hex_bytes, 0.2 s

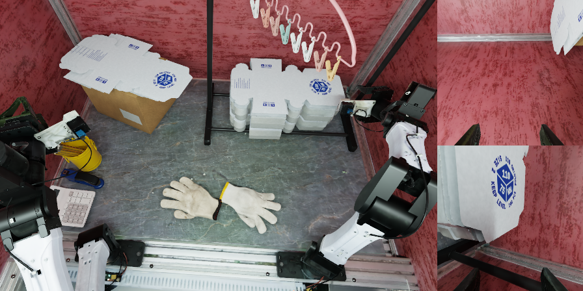R 459 619 547, -20 44 88, -1 -89 45, 53. L -405 442 343, -31 -1 95, -1 100 0, 54. Camera 853, 1 86 50, 100 -1 0

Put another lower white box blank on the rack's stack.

8F581A7577747A480B75280080080080080080073E
